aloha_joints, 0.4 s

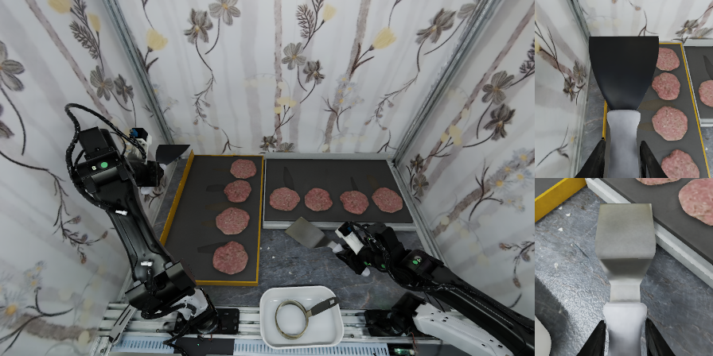R joints 36 47 30 -32 -7 -5, 189 -140 113, 45 48 -75, 70 -72 -4, 34. L joints 36 87 116 -80 26 26, 312 440 375, 70 -2 -71, -1 -100 1, 31. Camera -133 106 867, 65 1 -76, 1 -100 -1
[0.620, 1.518, 2.017, -1.399, 0.453, 0.458, 0.33, 0.631, 0.820, 0.526, -0.559, -0.116, -0.083, 0.36]

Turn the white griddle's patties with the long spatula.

[0.620, 1.518, 2.017, -1.399, 0.453, 0.458, 0.00, 0.624, 0.822, 0.553, -0.534, -0.051, -0.054, 0.00]
